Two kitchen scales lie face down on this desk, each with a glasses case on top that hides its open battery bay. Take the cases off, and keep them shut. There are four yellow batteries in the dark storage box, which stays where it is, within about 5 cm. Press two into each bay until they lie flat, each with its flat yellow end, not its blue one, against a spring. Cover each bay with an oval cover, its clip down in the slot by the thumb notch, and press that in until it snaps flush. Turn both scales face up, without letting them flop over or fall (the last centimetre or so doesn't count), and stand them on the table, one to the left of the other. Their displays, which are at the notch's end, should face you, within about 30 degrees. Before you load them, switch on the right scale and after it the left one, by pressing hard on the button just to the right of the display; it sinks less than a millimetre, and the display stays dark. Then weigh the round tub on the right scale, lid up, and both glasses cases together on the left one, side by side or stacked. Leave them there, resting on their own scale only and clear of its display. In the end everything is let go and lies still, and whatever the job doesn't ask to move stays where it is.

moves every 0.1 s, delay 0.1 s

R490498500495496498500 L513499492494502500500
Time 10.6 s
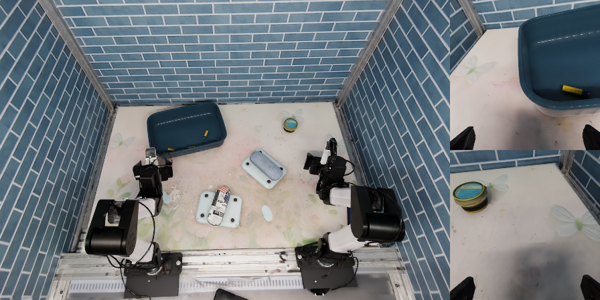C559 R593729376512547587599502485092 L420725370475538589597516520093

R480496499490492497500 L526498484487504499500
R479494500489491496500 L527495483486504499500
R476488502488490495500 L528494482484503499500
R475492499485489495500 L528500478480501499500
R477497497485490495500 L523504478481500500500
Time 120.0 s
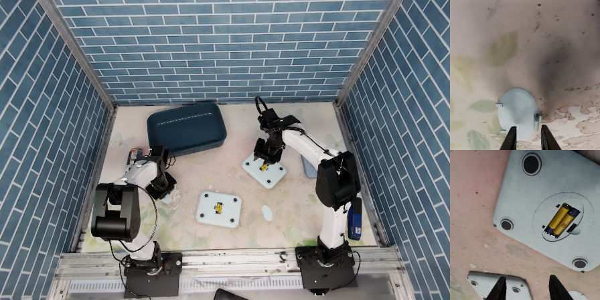C559 R526722367466594497589531466042 L433743340499600499570502571019

R471476488494496530519 L501504505
R471475488494496530513 L501503503
R471474488494496531519 L501502502
R471473489494497531512 L501501501
R472473489495497532518 L501501501500500500495
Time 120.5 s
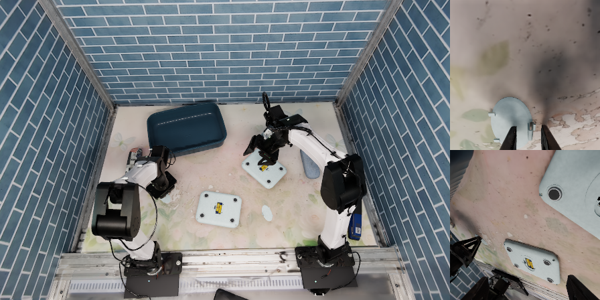C559 R517712364438578491575556465072 L433744341499600500570501571019

R472471490495497532513 L501501501500500500495
R472469491495497532509 L501501500500500500492
R472467493495498533500 L501500500500500500494
R472466493495498533500 L501499500501500500495
R473465493495497533500 L500500500500500500495
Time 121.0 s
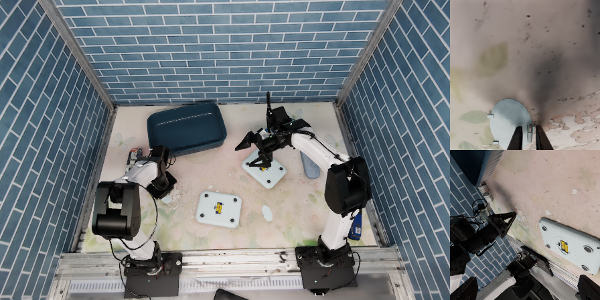C559 R509703361416553487553575462086 L433744341499600500570501571008

R472463494496496533500 L500500500500500500495
R472463494497496533500
R471465492498496531500 L500487500
R469464491499495529500 L500475500
R466469493501495522500 L505466502505503498506
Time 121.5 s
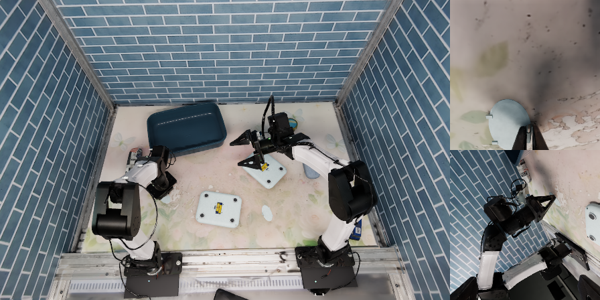C559 R500695360404523487526585454086 L433743341499600498570502571004

R464474493503495517500 L510459505511506495500
R474483494503495511500 L516462506516510493500
R486496496501496506500 L521468506517514491500
R496508500499498503500 L524475504518517490500
R499512501 L526478505519518489500
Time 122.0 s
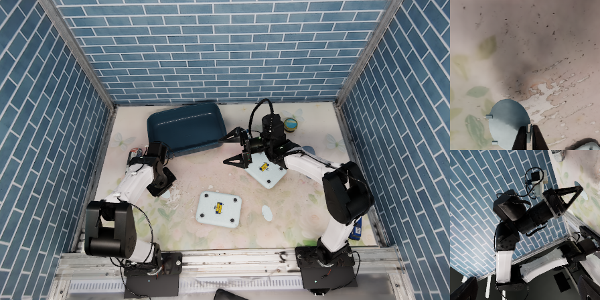C559 R491685357402510484516590458086 L437731342505599514576487563004

R499514501 L527476509521518488500
R499516500 L528474513522518488500
R500515499 L529473514523519487500
R500508498 L530472514524519487500
R500501498 L530471513524519487500
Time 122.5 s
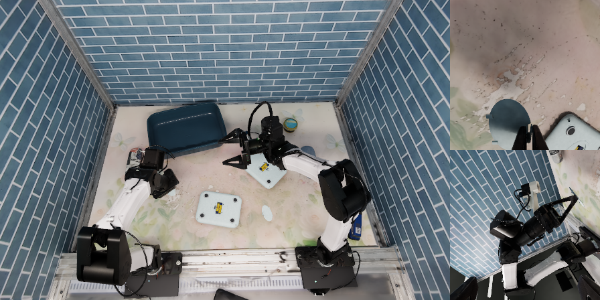C559 R490689358402509483516589456086 L444725343520592533584466543004

R501497499 L531469514525520488500
L531468514526520488500
L531467514526520488500
L531466513527520487500
L531464514527520487500
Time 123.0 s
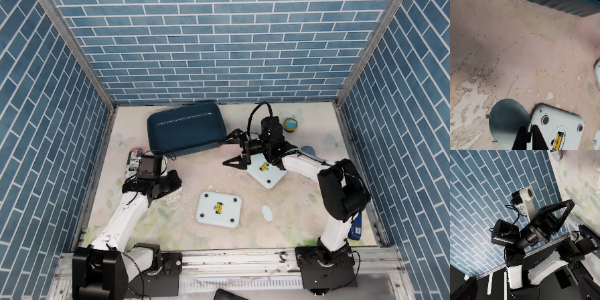C559 R490689357402509482516589457086 L452718344538579548585449517004

L531462513528521487500
L531460513529521487500
L531459512529521487500
L531458511530521487500
L531457510530521487500
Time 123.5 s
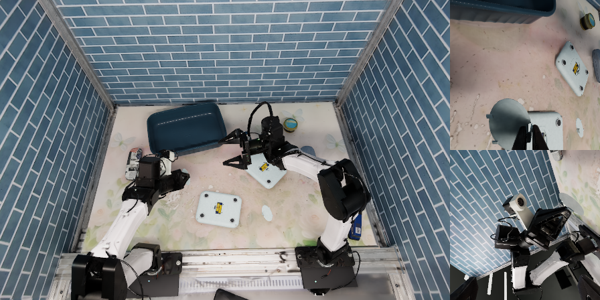C559 R491689357402509482515589457086 L461712347557561555578438487004

L531456509531521487500
L530455508531521487500
L530455507531521487500
L530456506531521487500
L530456504531521488500
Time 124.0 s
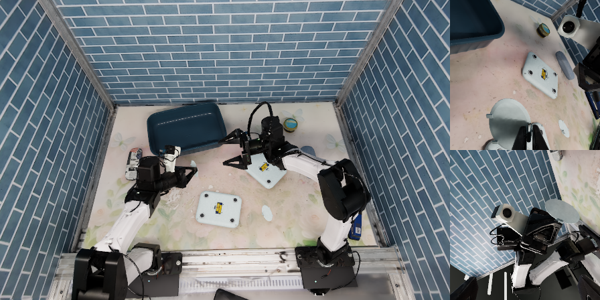C559 R491689357402509482516589457086 L469704350574538556564436458004

L523461502526517491500
L521462500525516491500
L519464498524515491500
L519467497523515491500
L514472496518512493500
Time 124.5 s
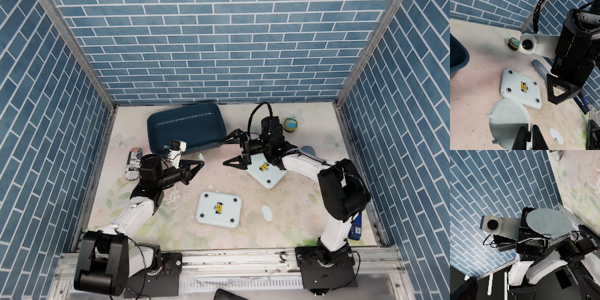C559 R491689357402509482516589457086 L475698352584520550551442437004

L512471496517510494500
L511473495516510494500
L512475496515510494500
L512477496514510494500
L511476495515510494500
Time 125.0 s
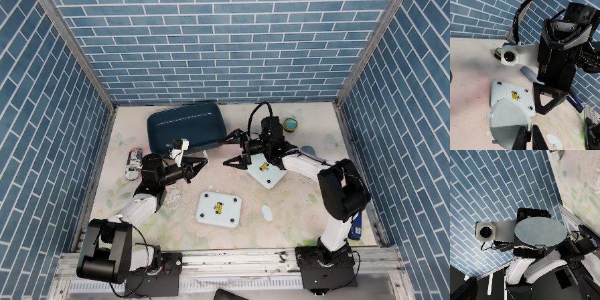C559 R491689357402509482516589457086 L478694353589511545543447427004

L510475495515509495500
L508477495513507496500
L506478494511506497500
L505481495509505497500
L504483496508505497500
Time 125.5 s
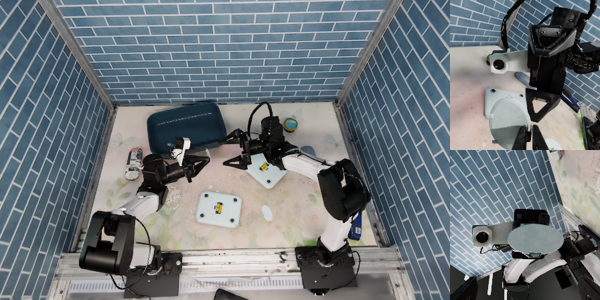C559 R491689357402509482516589457086 L480692352591506542539451422004

L504484496507504498500
L504485496507504498500
L503486497506503498500
L502488498505502499500
L501491499504501499500
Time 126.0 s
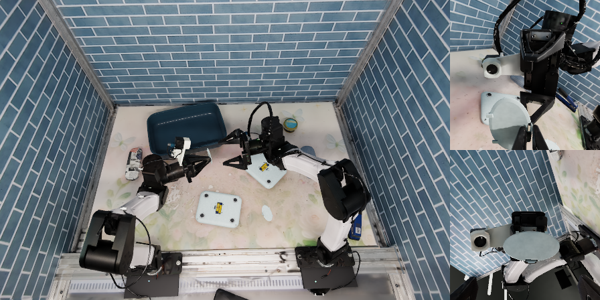C559 R491689357402509482516589457086 L481690351592502539536453419004

L500494500
L500496500
L500498501
hold
hold
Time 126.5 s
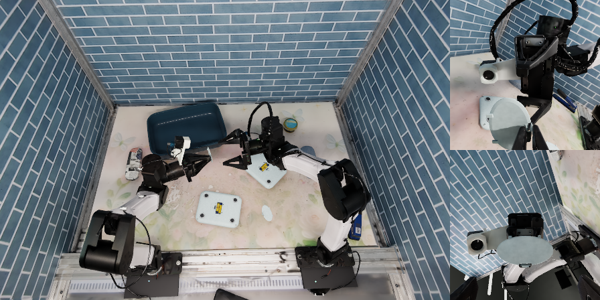C559 R491689357402509482516589457086 L481688351592501538535455418004

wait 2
R491500500
R485500500501499499500
R480500499
R481501500
R482507499500498499500
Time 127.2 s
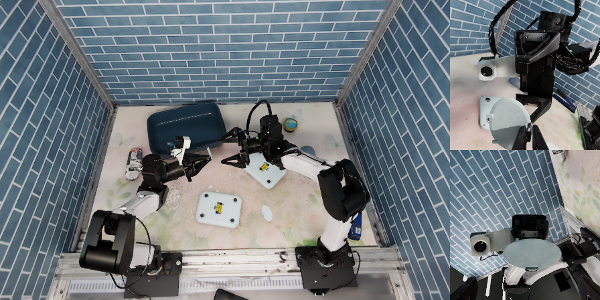C559 R488686358402509483515590460086 L481688351592501538535455418004

R485512500
R485513501
R485513501
R484511500
R484510500
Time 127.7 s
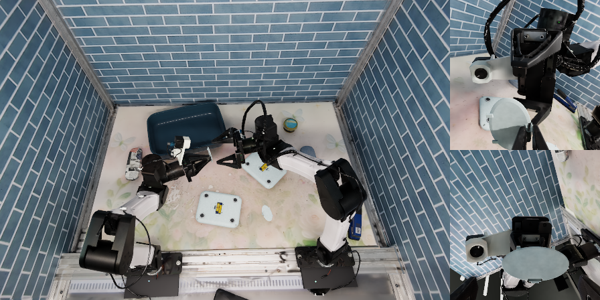C559 R484687357402509483516591461086 L481688351592501538535455417004

R486510500
R489509501
R491509502
R493508502
R493508502
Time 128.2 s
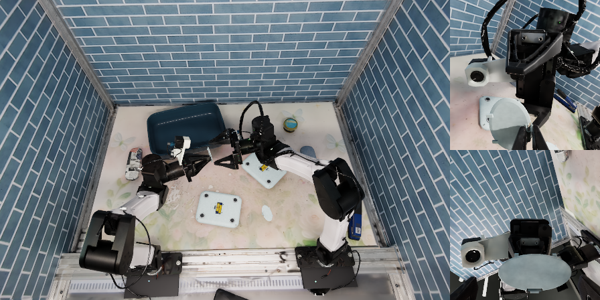C559 R483687357402510483516591461086 L481688351592501538535455418004

R493508501498499499495
R494507500499499500495
R496504499499500500494
R498501500500500500494
R500500500500500500494
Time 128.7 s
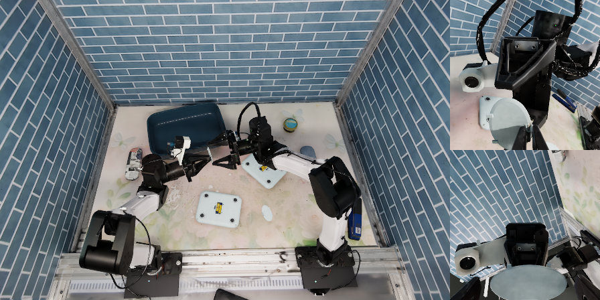C559 R481689357402510482517590459078 L481688351592501538535455418004

R500500500500500500494
R500500500500500500494
hold
hold
hold
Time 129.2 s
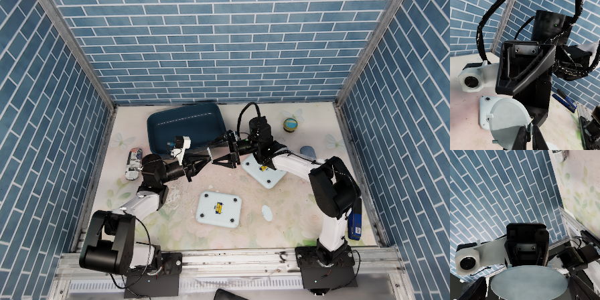C559 R481689357402510482517590459070 L481688351592501538535455418004

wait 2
R500500500500500500495
R500500500500500500495
R500500500500500500494
R500500500500500500494
R500500500500500500495
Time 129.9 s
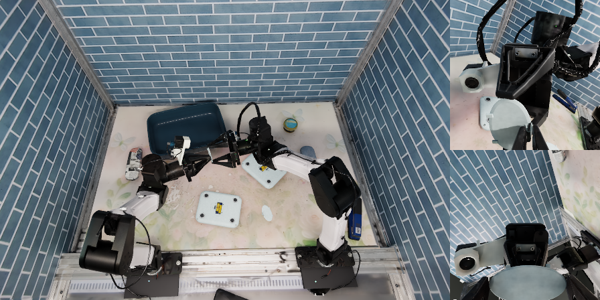C559 R481689357402510482517590459065 L481688351592501539535455418004

R500500500500500500495
R500500500500500500507
hold
hold
hold
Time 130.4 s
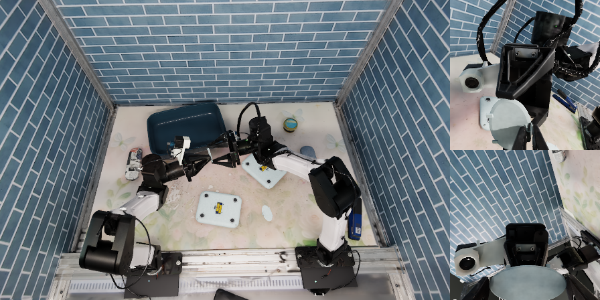C559 R481689357402510482517590459065 L481688351592501539535455418004

hold
hold
R500500500500500500514
R500500500500500500508
hold
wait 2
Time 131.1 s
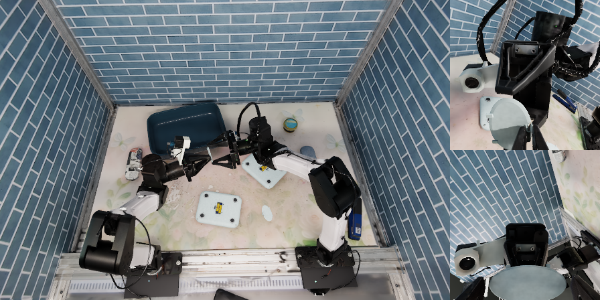C559 R481689357402510482517590459074 L481688351592501539535455418004

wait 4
R499500499499499501500
R498500498498499503500
R498501498498499502500
R499502497
R500503496
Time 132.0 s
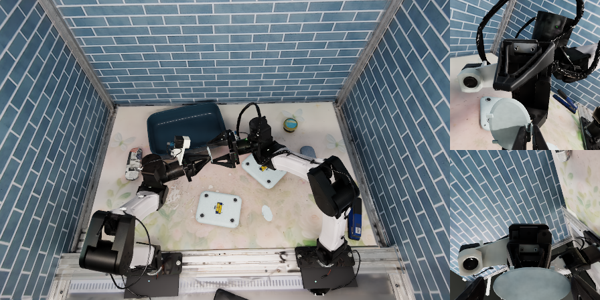C559 R480689358402508482515590458073 L481688352592501539535455418004

R500503496
R500503496
R501503496
R501503496
R501503497
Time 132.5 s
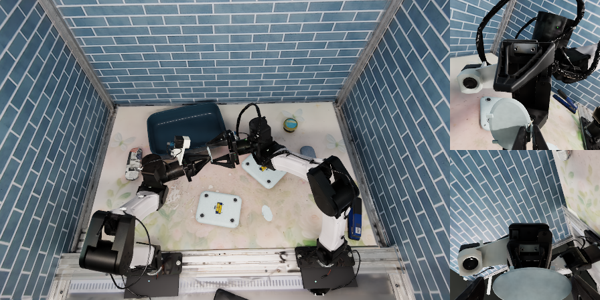C559 R480689357402508482515590459073 L481688352592501539535455418004

R501503498
R501502499499499500495
R501502499500500500495
R500501500500500500494
R500501501500500500494
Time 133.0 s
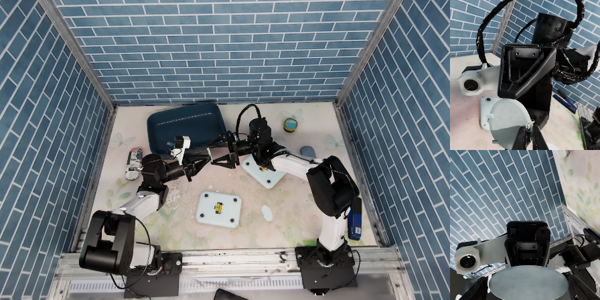C559 R480689356402507481515590458067 L481688352592501539535455418004

R500500501500500500494
R500500501500500500494
R500500501500500500495
R500500501500500500495
R500500501500500500507
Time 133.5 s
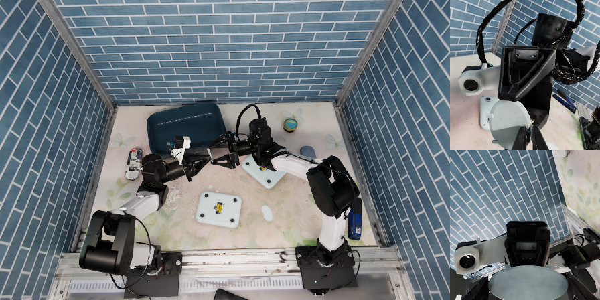C559 R480689356402507481515590458066 L481688351592501539535455418004

hold
hold
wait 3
L500500500500500500514
L500500500500500500514
L500500500500500500510
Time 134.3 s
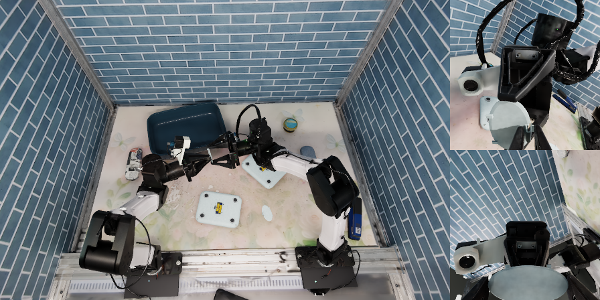C559 R480690356402508480515589458066 L481688351592501539535455418017

R500497500
R500497500
R500497500
R500497500
R500497500
R500497500 L490500496
R500497500 L480500492
R513497503501500499500 L470500488497500500500
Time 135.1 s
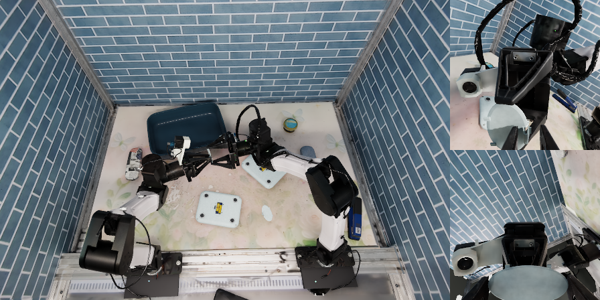C559 R480690356402508480515589458066 L479688351592501539535455418017

R527497505502500498500 L464499485495501499500
R533503504507497494500 L474499489489502496512
R536505504511495491500 L485503494482503493512
R531510500515491488500 L495505499476502491516
R529516494517488485500 L496504504474501490510
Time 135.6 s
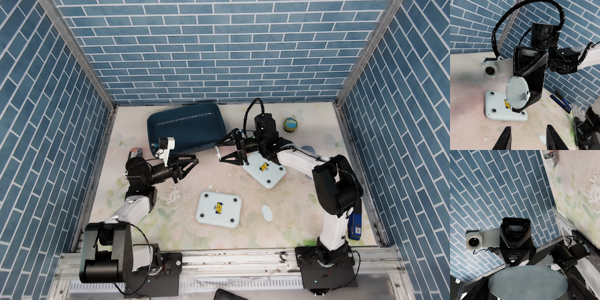C559 R489691362403516480522591466066 L469687350592500540534444424033

R530525490516487482500 L496502508474499490515
R531539489513487480500 L495499511474499490511
R533550489511488477500 L495495513475498489515
R535551489511489476500 L495495514475498489510
R535544489512489477500 L495497514474498489515
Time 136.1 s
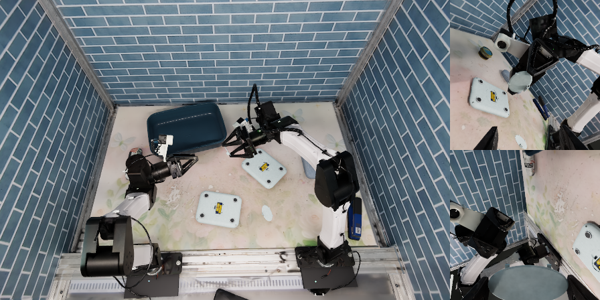C559 R497697363411539475542591494066 L468688353591501541525419446056

R535537491514488478500 L495496514475497490510
R534535494515488478500 L494494515475497490515
R534535496515488478500 L494495515474496490510
R534536497514489478500 L493498516473496489515
R534536499514489478500 L494499516472496489510
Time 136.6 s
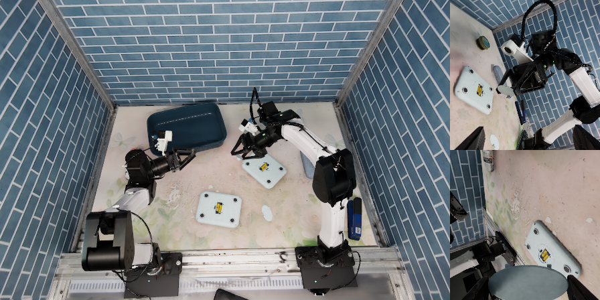C559 R507706363426564477560577520066 L468686357591502542515405472079

R535534500515489478500 L493499516472496489508
R535534500515489478500 L494498516473496489500
R536533499514490478500 L493498516473496490500
R537532498514490478500 L493499517472496490500
R536527500516490479500 L493499517472496490500
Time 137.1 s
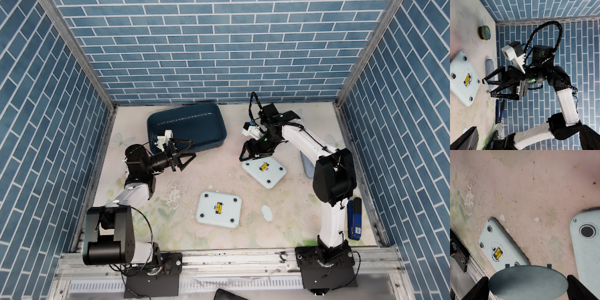C559 R516718365446583484572555542066 L466686362590504543502400503087

R535522502519489480500 L493500516472496489500
R535518503520489480500 L493501516472496489500
R534517504520489480500 L493501516472496489500
R532518505520489480500 L494500512480496493500
R531519506519489481500 L495500508487497496500
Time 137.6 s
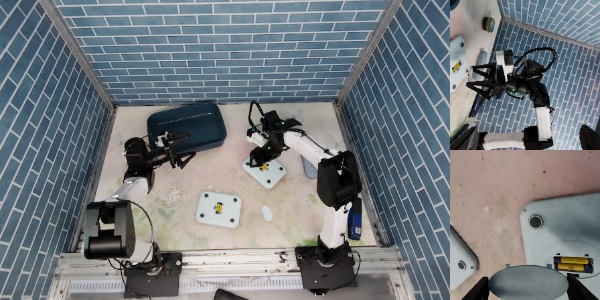C559 R528727367467594499575527560066 L465685367589506545490406532087

R524513504514492486500 L496501505492497498500
R519511503512493488500 L496499505495498499500
R515510503511494490500 L496498505497498499500
R515511500510495490500 L496497504
R511507498506496492500 L497498503
